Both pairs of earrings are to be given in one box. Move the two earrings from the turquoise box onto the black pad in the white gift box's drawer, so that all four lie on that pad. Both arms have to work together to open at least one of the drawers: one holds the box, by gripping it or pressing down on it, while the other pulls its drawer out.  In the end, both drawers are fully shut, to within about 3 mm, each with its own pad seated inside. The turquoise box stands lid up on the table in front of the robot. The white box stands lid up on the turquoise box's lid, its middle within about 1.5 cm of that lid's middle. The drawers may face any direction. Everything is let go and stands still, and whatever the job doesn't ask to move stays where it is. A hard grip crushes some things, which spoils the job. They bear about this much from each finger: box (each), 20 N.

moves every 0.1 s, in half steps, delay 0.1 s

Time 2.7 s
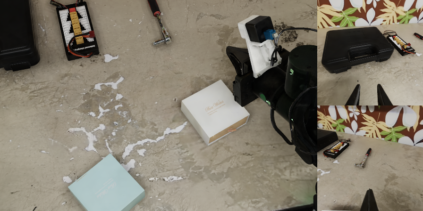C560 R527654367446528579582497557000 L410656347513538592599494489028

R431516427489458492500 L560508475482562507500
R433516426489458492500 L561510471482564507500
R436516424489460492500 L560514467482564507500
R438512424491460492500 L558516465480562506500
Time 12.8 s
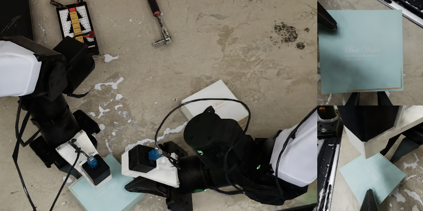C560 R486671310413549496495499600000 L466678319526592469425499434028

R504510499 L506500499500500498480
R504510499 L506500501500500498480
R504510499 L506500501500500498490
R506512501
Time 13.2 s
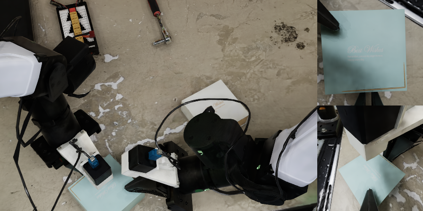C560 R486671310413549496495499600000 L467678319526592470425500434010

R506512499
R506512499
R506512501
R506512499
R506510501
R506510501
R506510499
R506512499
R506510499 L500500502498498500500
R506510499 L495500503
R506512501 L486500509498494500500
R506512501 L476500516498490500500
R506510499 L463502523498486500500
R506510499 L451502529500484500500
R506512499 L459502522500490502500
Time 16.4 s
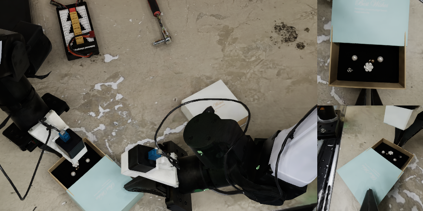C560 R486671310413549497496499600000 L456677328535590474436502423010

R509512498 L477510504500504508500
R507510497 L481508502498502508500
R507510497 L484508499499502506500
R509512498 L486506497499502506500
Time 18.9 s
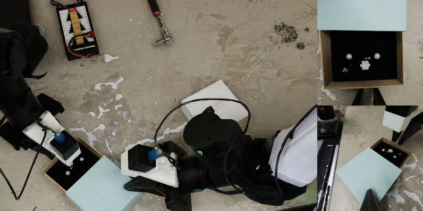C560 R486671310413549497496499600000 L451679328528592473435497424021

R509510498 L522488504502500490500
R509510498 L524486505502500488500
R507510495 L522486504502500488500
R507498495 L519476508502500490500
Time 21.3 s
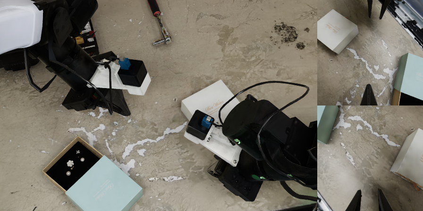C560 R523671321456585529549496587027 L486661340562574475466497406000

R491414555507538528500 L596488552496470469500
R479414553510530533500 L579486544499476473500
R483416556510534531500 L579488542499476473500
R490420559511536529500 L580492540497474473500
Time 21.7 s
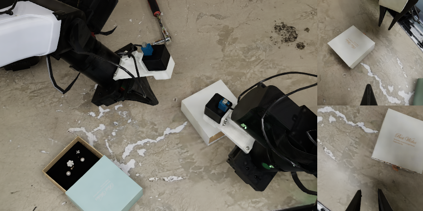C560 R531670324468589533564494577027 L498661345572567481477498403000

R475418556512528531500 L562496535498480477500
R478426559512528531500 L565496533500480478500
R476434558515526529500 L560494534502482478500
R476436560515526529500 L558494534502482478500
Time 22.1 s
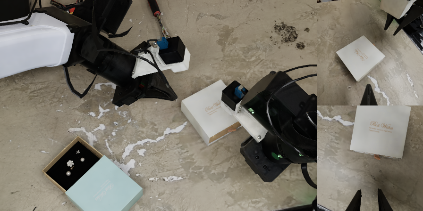C560 R539669327479592534575493565027 L506661348578561487487496401000

R466444558518518532500 L553502531502486480500
R454448558522512535500 L544506527504488482500
R448452557524508535500 L536508525505490485500
R444456554524504535500 L531506520505490487500
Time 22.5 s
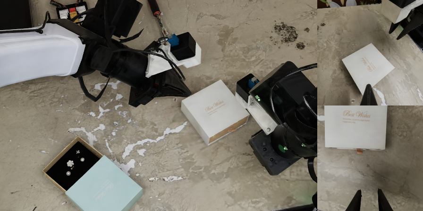C560 R544670329486594532583493556027 L512663351582556491493495400000

R444460554524504535500 L529504520507492487500
R442458554526502536500 L525502519506494489500
R438458555528500536500 L519504518508494491500
R436460557529498536500 L515508515508496491500
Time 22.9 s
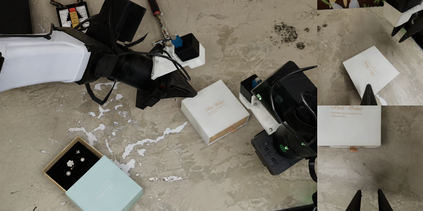C560 R546671329489594531584493553027 L514665352584554493495495400000

R434462556529498536500 L514508513507496493500
R434456556529498536500 L512506513507498493500
R431450558529498536500 L512502513507498495500
R431446558529498538500 L510498512507498495500
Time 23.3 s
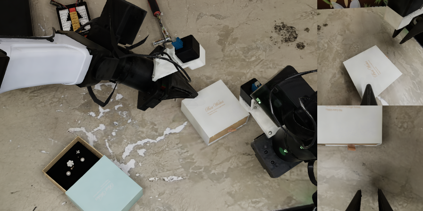C560 R546674328489594531584492553027 L515666352585553494496495400000

R432446556529498536500 L510496510507498495500
R434446556529498536500 L510496510507498493500
R434446556529498536500 L510498510507498495500
R438448555528500534500 L507500507505498497500
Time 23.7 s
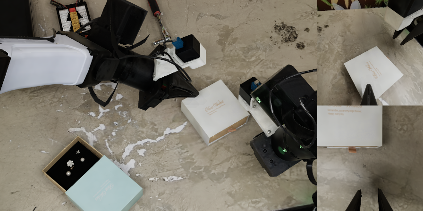C560 R545673329487594532585493553027 L515666353585552495496496400000

R446452548525498529500 L503500507
R453458544522500525500 L501500504
R462462539518500520500
R471472531515500515500
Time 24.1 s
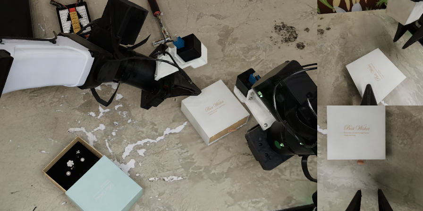C560 R541670332479590537584498554027 L516666353586551496497498400000

R481482523510500510500
R489490514507502505500
R494494509
R497496504
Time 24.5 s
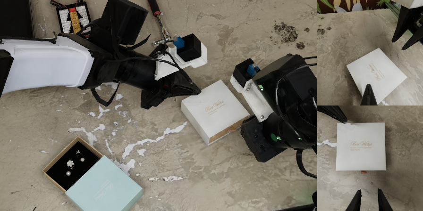C560 R538667335474587542585500553027 L516666354586551496497498400000

hold
hold
R502502498
R502502498
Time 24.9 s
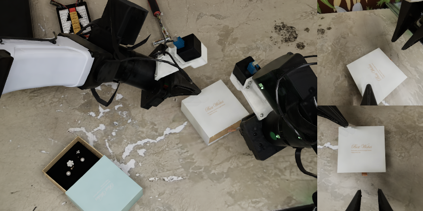C560 R537667336474587542585500553027 L516666354586551497497498400000

R502502498
R502502498
hold
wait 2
R500514498 L495510497
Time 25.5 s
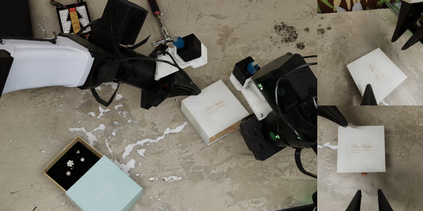C560 R537667336474587542585500553027 L516666354586551496497498400000

R496526497 L489518494
R493542496 L491524494
R493554496 L494518499
R495554495 L501510506507500495500
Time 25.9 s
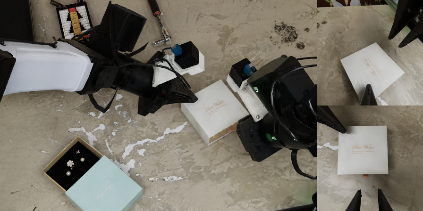C560 R536669336474587542585500553027 L515670351585553495497495400000

R494544499 L500504508507500495500
R493528503 L502500509507500495500
R495524503 L503506507505500497500
R497524504 L501512506
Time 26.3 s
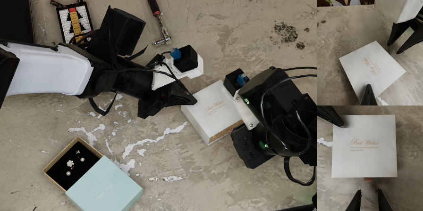C560 R535674335475587542585500553027 L515671351585552496497496400000

R500526500 L499514506
R500522502 L499514504
R499518504 L498516502
R499514506 L498514502
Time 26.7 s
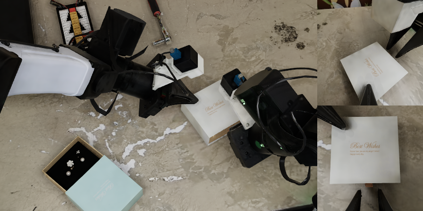C560 R534676336474587542585500553027 L515671352586551496497498400000

R498512508 L496514501
R499510504 L496514501
R499506504 L496514501
R502504502 L496514499
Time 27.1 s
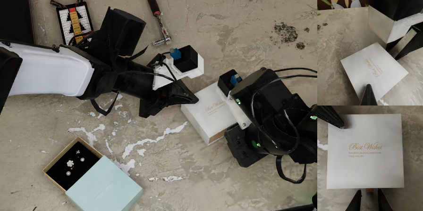C560 R533677337475588541585499553027 L516671352586550496497499400000

R502504500 L496514499
R502506500 L496514497
R502506498 L495514497
R504506499 L495514497
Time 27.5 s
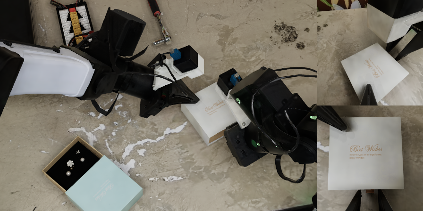C560 R533677337475587542585500553027 L516671352587549496496499400000

R505508497 L495514497
R505508495 L495512497
R503508495 L495512497
R501504494 L496510497
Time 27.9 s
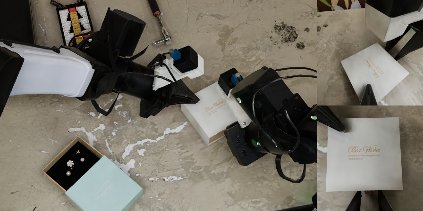C560 R533678338475587542585499552027 L516671352587549496496499400000

L496510497
L496510497
L496508497
L496508497
L496510497
L496508499
L496508497
L496508497
L496510497
L496508497
R500502502 L496510497
R499502506 L496512497
R496502507 L496512497
R492500511 L496510497
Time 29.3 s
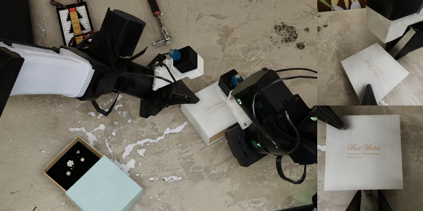C560 R534678337475588542585499552027 L516671352587549496496500400000

R489496514 L496510497
R486492518 L496512497
R486488518505498505500 L496512497
R484486517505498505500 L496510497
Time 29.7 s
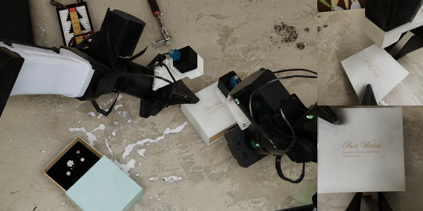C560 R534680337477589540585498552027 L516671352587549496496500400000

R485486515505498505481 L496510497
R487486514505498505481 L496512497
R487486514504500503491 L496510497
R487486512 L496512497
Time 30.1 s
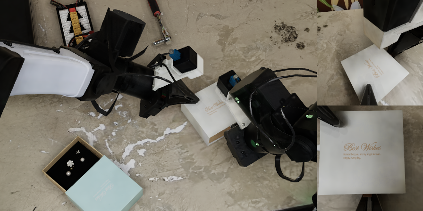C560 R534680338476588540585499553008 L516671352587549496496500400000

R489488512 L496510497
R490488510 L496510497
R490488510 L496512497
R490488508 L496512497
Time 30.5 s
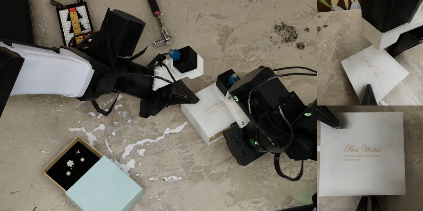C560 R533679338477589540585499553008 L516671352587549496496500400000

R492490511503500505500 L496510497
R492490511505500505500 L496512497
R490490508505500505500 L496512497
R490490508505500505500 L496512497
R493490505503500505500 L496512497
R498490502 L496510497
R504492491502500502500 L496512497
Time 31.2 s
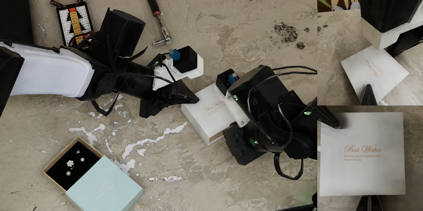C560 R533679338477589540585499553008 L516671352587549496496500400000

R510494480498500500500 L496512497
R522498462493500496500 L496512497
R533508445485500491500 L496512497
R535516448484500489500 L496512497
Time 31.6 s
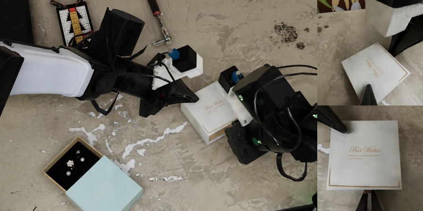C560 R533675338473586543585500553008 L516671352587548496496500400000

R544526441479502484500 L496512497497498505500
R551534437476502479500 L496512497
R554536433476502479500 L496512497
R551534441477502481500 L494510499
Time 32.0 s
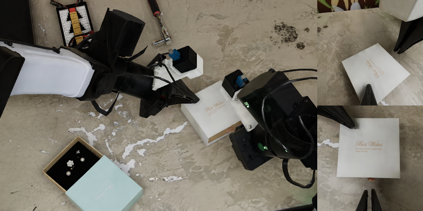C560 R534674334472587541584502554008 L516671352587548496495500400000

R550536445478504479500 L494510499
R549538447478504479500 L494510499
R549536449480502480500 L496510499
R551536451482504480500 L496510497
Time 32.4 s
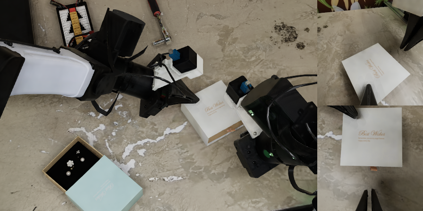C560 R535673330472588539584503554008 L516671352587548496496500400000

R547536456482502480500 L496510497
R547536456482502478500 L496510499
R547536458482504478500 L494510499
R545536460484504478500 L494510499
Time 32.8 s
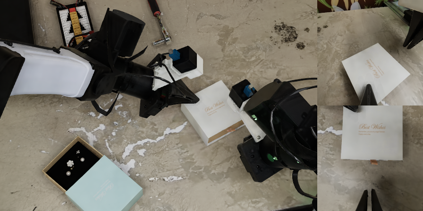C560 R536673328472588537584504554008 L516671352587548496495500400000

R543532468485504481500 L496510499
R542532472487504481500 L496510497
R542532474487504481500 L496510497
R540532473487502481500 L496510499
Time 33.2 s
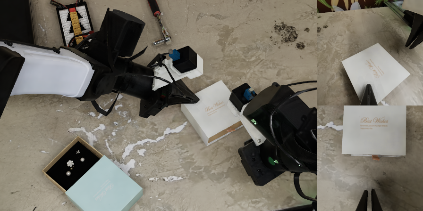C560 R537674326473589536584504554008 L516671352587548496495500400000

R539530477489504482500 L494510499
R534528480491502484500 L494510499
R525522485492502488500 L496510499
R516514491495500493500 L496510497
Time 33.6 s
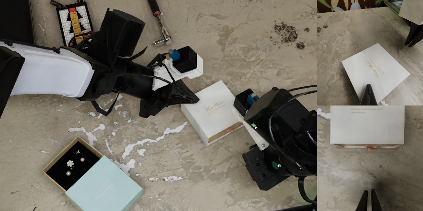C560 R540676324479592533585501553008 L516671352587548496495500400000

R505504497 L496510497
R500502500 L496510499
L494510499
L494510499
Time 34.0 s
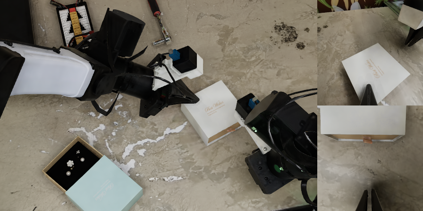C560 R542677323481593531585500553008 L516671352587548496495500400000

L496510499
L496510497
R492500509504500503519 L496510497
R488500518505500503519 L496510499
R477498534511502506511 L494510499
R470496547515502509500 L494510499
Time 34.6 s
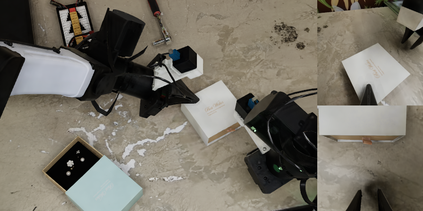C560 R542678324481593532585500552026 L516671352587548496495500400000

R471494541514500511500 L496510499
R469490543516500511500 L496510499
R468490540516500511500 L496510499
R470492539515500509500 L496510499
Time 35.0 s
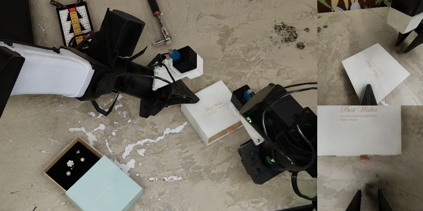C560 R539678329479591536586499551027 L516671352587548496495500400000

R475492532513500509500 L496510497
R478490530513500509500 L496510499
R478490526511500508500 L496510499
R484492521509500506500 L494510499
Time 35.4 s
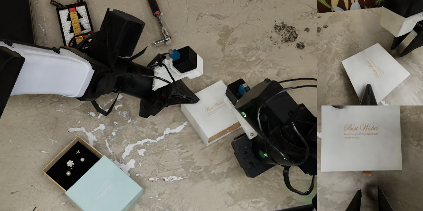C560 R536678333477589540586500550027 L516671352587548496495500400000

R486492520507498505500 L496510499
R486492522505498505500 L496510499
R486492522505498503500 L496510497
R482492519 L496510499
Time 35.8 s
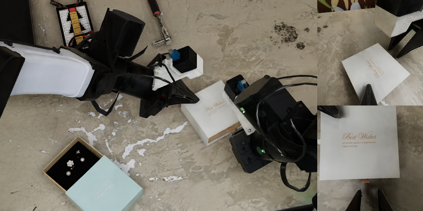C560 R536679335478588542587499549027 L516671352587548496495500400000

R480488517505496507500 L496510499
R481484515505498507500 L496510499
R481482515505498507500 L496510499
R480484510505498507500 L496510499
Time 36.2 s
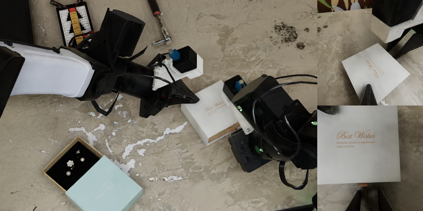C560 R536680335479589541587498550027 L516671352587548496495500400000

R481482513505498507500 L496510499
R482482511505498507500 L496510499
R486484509503498507500 L496510499
R489490504 L496510499
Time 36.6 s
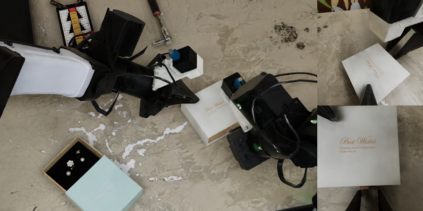C560 R535679336478588542587498550027 L516671352587548496495500400000

R496496501 L496510499
L496510499
L496510499
L496510499
